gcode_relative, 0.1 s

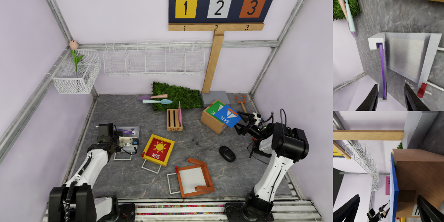R 448 -347 113, 77 64 0, 0 0 -100, 91. L 333 305 114, 67 -4 -74, -74 5 -68, 41. Camera -117 64 877, 63 -1 -77, -1 -100 0

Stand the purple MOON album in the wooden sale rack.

T1 G91 G1 X0.1 Y0.4 Z0.1 A0.0 B0.0 C0.0 S90.9
T2 G91 G1 X0.6 Y0.4 Z0.5 A0.0 B0.0 C0.0 S41.8
